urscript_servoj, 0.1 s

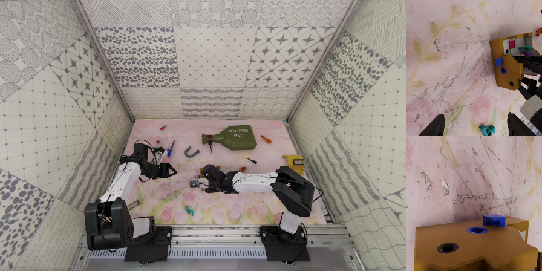R joints 59 103 57 -10 12 -44, 247 42 41, 45 36 -82, 87 5 50, 53. L joints 6 73 50 -52 37 7, 249 227 127, 24 -60 -77, -18 -80 57, 62. Camera -128 62 882, 63 0 -77, 0 -100 0
servoj([1.0356, 1.7964, 0.9977, -0.1779, 0.2011, -0.7640]) # right
rq_move(108) # right
servoj([0.0977, 1.2821, 0.8658, -0.9146, 0.6421, 0.1157]) # left
rq_move(84) # left

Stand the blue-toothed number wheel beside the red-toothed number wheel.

servoj([1.0346, 1.8001, 0.9975, -0.1864, 0.2004, -0.7637]) # right
rq_move(222) # right
rq_move(85) # left
